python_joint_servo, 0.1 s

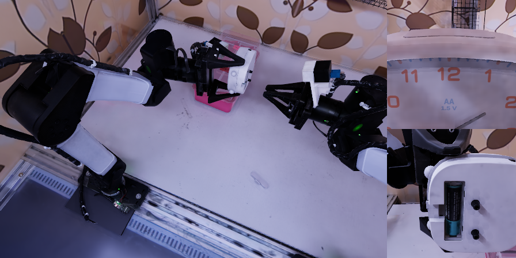R joints 24 89 47 40 -64 -1, 287 -12 261, 3 100 -1, 100 -3 -1, 11. L joints -14 84 36 56 67 -100, 287 72 270, 14 -99 6, 1 7 100, 92. Camera -111 2 701, 47 21 -86, 40 -91 -1
right.servo_j([0.422, 1.553, 0.813, 0.696, -1.120, -0.020])
right.gripper.move(0.011)
left.servo_j([-0.249, 1.466, 0.631, 0.981, 1.174, -1.750])
left.gripper.move(0.092)

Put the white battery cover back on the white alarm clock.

right.servo_j([0.407, 1.432, 0.872, 0.097, -1.075, -0.339])
right.gripper.move(0.010)
left.gripper.move(0.051)
